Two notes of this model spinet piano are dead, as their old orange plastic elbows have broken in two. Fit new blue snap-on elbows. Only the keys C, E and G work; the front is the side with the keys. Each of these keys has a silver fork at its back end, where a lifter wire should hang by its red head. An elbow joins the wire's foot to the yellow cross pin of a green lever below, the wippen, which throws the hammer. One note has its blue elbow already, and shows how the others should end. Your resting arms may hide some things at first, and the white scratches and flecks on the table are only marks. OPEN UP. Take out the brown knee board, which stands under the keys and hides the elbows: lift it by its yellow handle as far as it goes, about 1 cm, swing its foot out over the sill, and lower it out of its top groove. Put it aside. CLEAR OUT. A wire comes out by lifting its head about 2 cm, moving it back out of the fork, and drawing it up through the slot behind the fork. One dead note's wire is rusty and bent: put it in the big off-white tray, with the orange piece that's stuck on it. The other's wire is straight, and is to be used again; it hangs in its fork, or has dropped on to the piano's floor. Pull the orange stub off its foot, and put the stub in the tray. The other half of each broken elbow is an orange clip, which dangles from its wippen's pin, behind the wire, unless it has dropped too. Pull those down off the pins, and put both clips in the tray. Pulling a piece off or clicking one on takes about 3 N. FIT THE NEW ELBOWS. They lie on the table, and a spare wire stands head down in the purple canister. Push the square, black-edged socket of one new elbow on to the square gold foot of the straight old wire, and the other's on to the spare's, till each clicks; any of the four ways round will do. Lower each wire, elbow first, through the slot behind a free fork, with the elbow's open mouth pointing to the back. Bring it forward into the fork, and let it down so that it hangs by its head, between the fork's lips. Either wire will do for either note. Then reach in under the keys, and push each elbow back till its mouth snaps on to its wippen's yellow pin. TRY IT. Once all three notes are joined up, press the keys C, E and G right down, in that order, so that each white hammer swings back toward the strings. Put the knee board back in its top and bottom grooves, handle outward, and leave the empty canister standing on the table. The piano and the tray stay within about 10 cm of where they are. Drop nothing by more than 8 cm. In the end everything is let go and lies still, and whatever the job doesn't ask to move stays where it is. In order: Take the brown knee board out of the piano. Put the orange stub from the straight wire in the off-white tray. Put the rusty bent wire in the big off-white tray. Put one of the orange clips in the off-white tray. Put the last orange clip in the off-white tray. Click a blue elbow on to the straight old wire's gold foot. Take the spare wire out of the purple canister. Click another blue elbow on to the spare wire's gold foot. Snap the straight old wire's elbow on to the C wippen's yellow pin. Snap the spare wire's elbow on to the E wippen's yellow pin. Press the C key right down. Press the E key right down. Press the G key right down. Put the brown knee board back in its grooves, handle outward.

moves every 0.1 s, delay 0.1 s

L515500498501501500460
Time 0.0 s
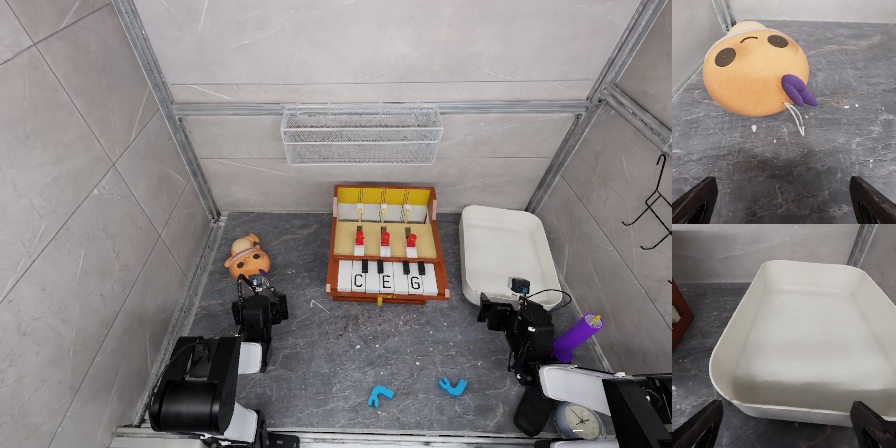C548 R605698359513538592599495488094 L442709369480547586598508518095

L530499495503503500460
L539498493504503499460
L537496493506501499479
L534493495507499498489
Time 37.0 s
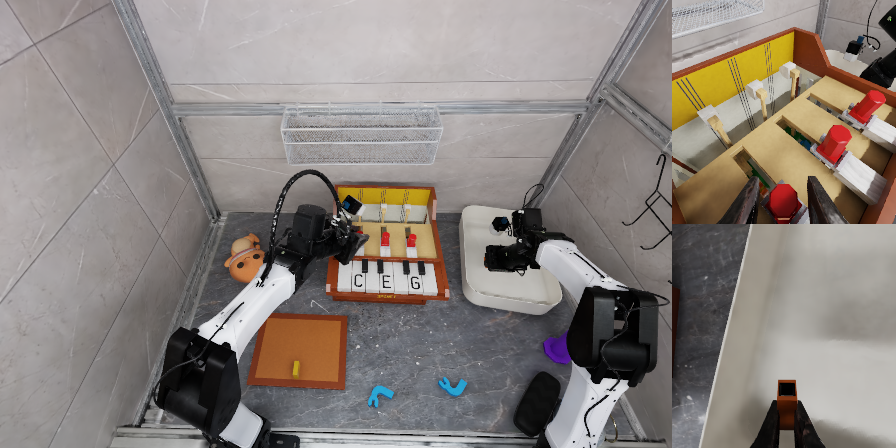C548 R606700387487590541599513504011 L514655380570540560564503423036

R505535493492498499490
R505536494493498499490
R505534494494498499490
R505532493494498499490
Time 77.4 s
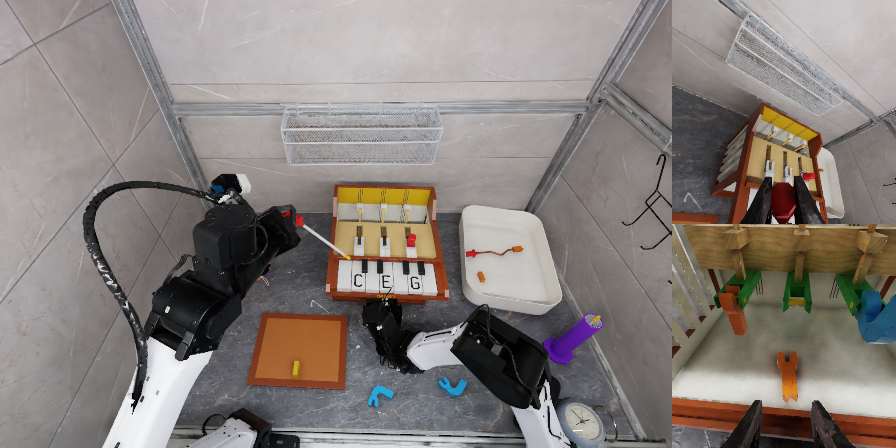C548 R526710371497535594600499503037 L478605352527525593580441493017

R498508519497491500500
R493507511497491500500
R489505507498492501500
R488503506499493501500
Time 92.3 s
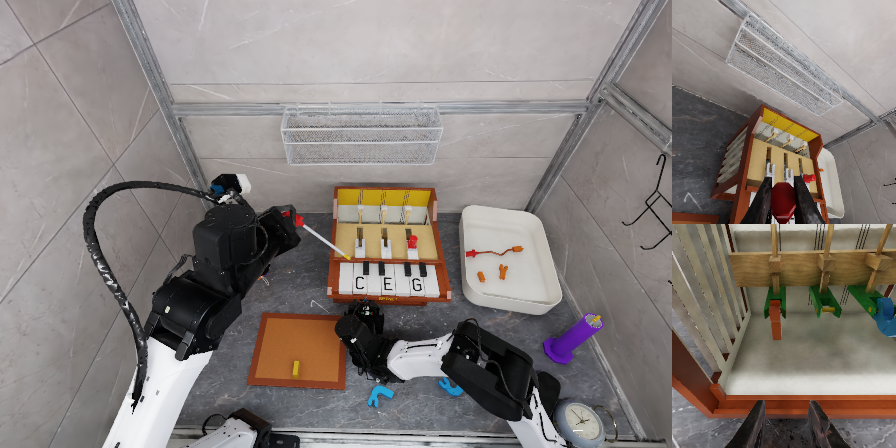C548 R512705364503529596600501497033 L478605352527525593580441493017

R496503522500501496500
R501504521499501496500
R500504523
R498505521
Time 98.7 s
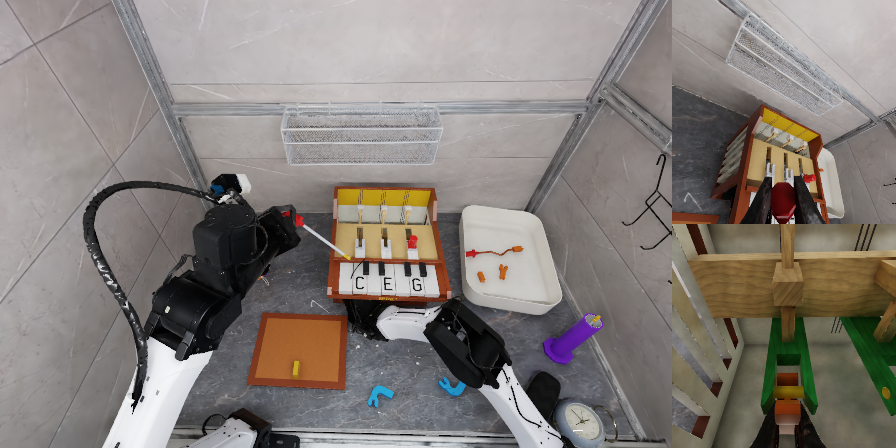C548 R511710391503532595600501497012 L478605352527525593580441493017

R502510498497500499490
R502505499
R501503499
R501501500
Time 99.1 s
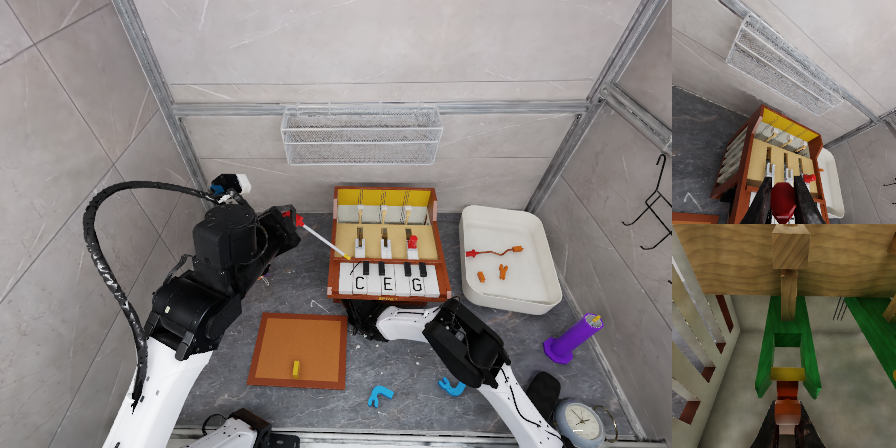C548 R512713390503536593600498498012 L478605352527525593580441493017

hold
hold
R500500492
R500500484
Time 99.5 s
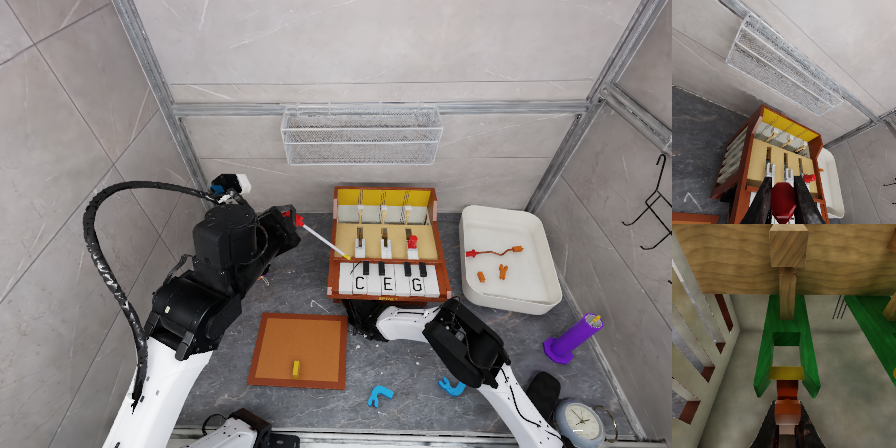C548 R512713390503536593600499497012 L478605352527525593580441493017

R501492475502501500490
R499484466503501499490
R498477459504500498490
R498470457506500499490
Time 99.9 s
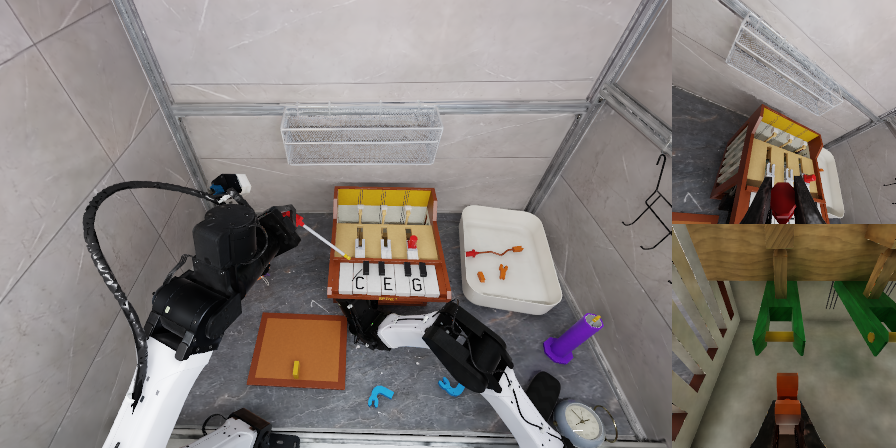C548 R512714383503535594600498497012 L478605352527525593580441493017

R499467465507501501490
R504466467507503503490
R507466465507503505490
R507467456506502506490
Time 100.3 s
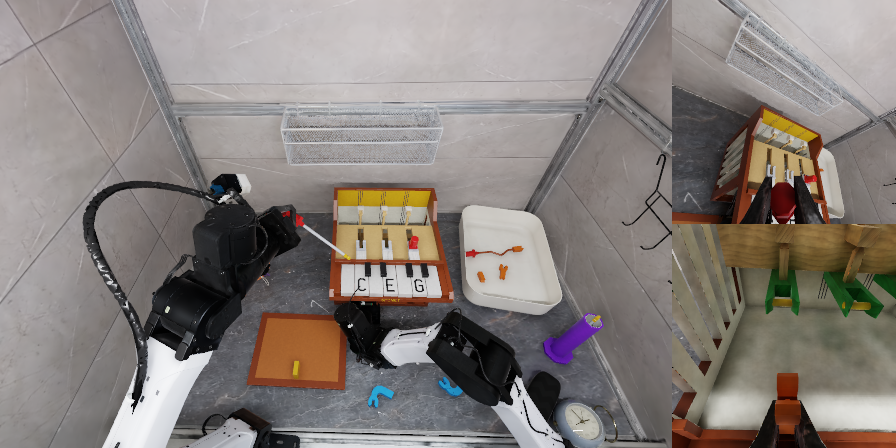C548 R513712371503534594600495498012 L478605352527525593580441493017

R519472467504502509490
R533476481501503512490
R543481490500503513490
R531481498501503512490
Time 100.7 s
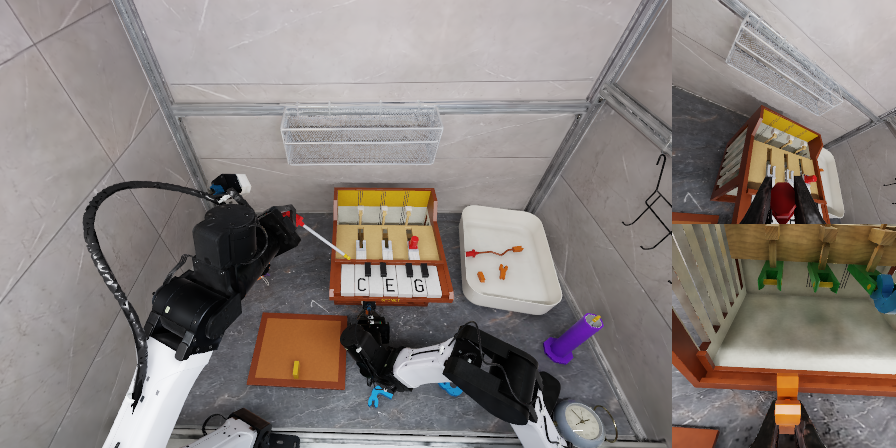C548 R519711358501535594600497500012 L478605352527525593580441493017

R527483499500501512490
R526486499499499513490
R536489496497499513490
R526486500499499512490
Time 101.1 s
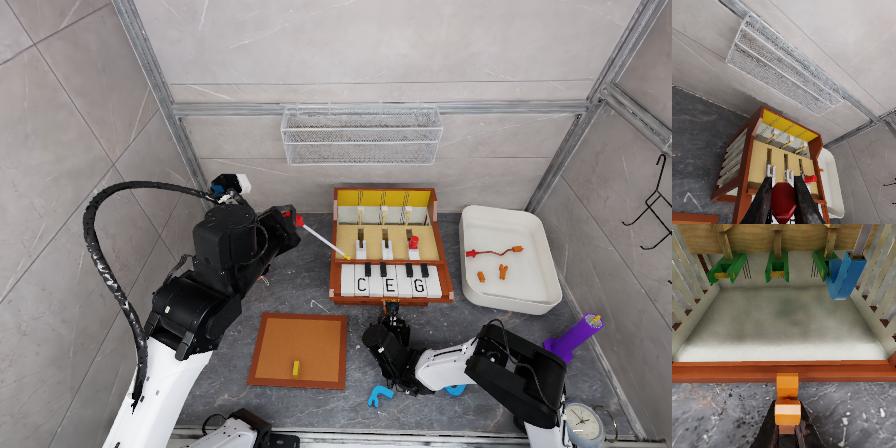C548 R531711356501540592600503498012 L478605352527525593580441493017

R525486500499499512490
R525488498499498513490
R534490496498498513490
R524488499499498511490
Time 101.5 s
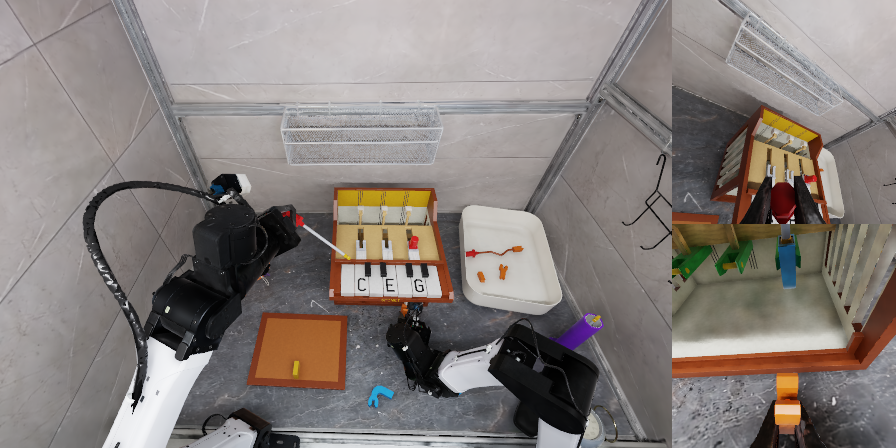C548 R543713354499545589599510497012 L478605352527525593580441493017

R523486501499498511490
R524486500498497511490
R533487497496496511490
R524487499498497509490
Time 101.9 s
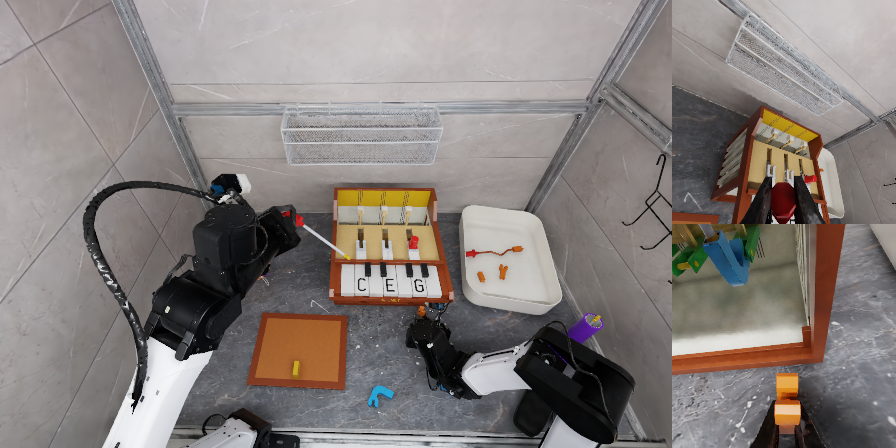C548 R554713353495550586598517495012 L478605352527525593580441493017

R522486500496495507490
R524486499493494506490
R533485497490493505490
R526487498492494503490
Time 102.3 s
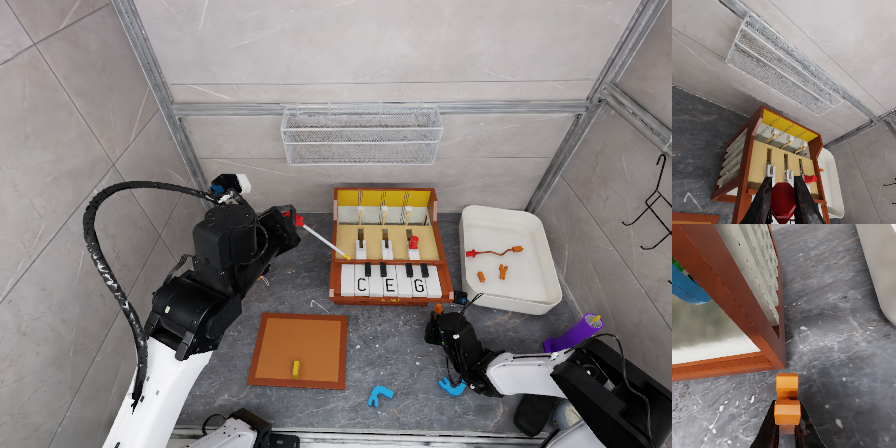C548 R565710354491554583596526493012 L478605352527525593580441493017

R526484497487490499490
R531479498481488497490
R538464505478487496490
R539455509477487496490
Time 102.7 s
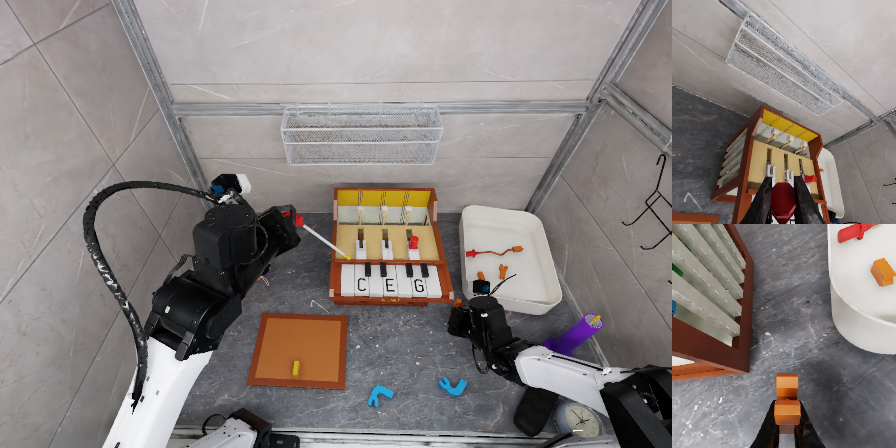C548 R579704355489565575596526491011 L478605352527525593580441493017

R531469502475485495490
R529485494472485494490
R522501487473487495490
R524506489474490495490
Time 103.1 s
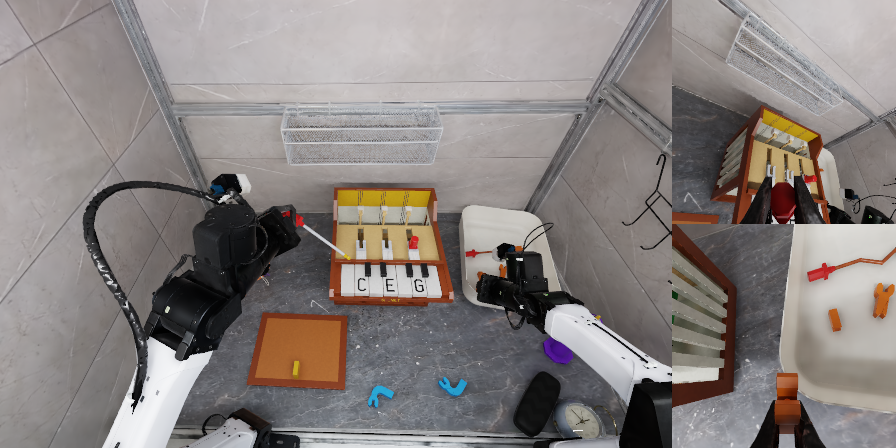C548 R592690363488578561597522491011 L478605352527525593580441493017

R528503493476492496490
R527498498481494496490
R531499501482496496490
R531503501482497496490
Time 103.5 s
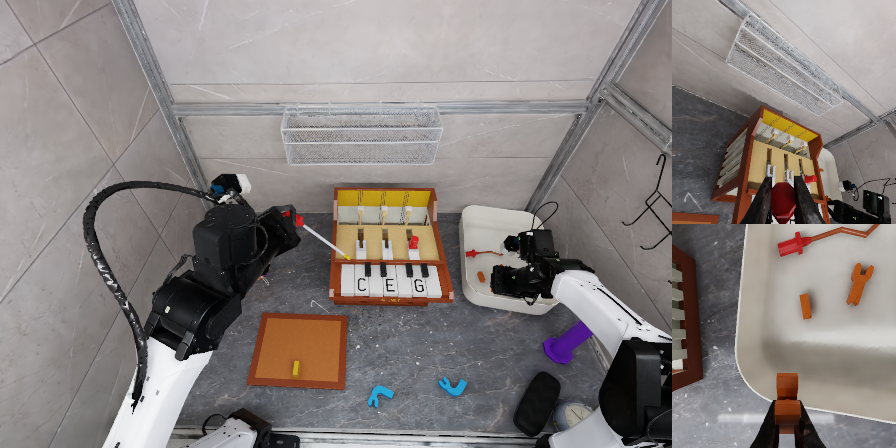C548 R603692365490591541598516490011 L478605352527525593580441493017

R531505503482498497490
R534508503482499496490
R536508502482500496490
R535508503483500495490
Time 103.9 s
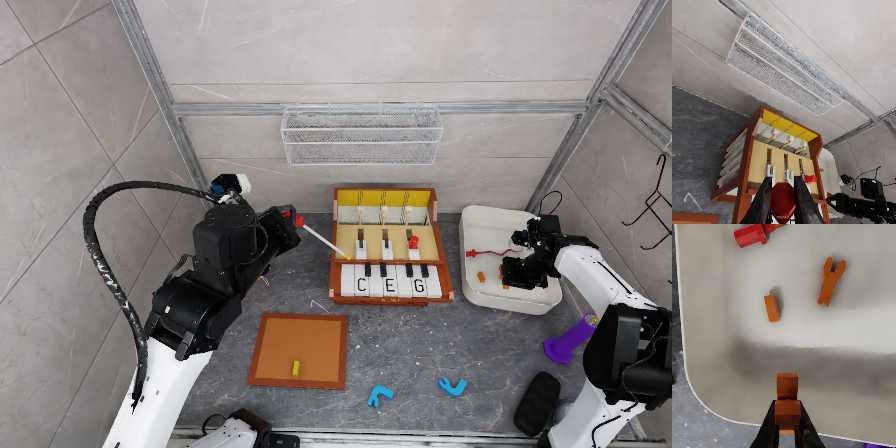C548 R613695370492596525598512486012 L478605352527525593580441493017

R536511502482500495490
R535514501482501495490
R533514499482501496490
R524509494486500497490
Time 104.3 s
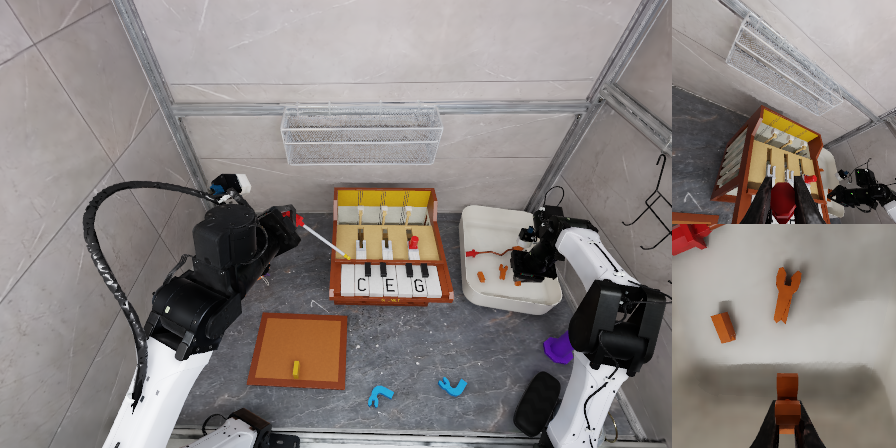C548 R625701376497599511598505481012 L478605352527525593580441493017

R514510490489499498490
R506511488492498499490
R503512492495497499490
R503514495496497499490
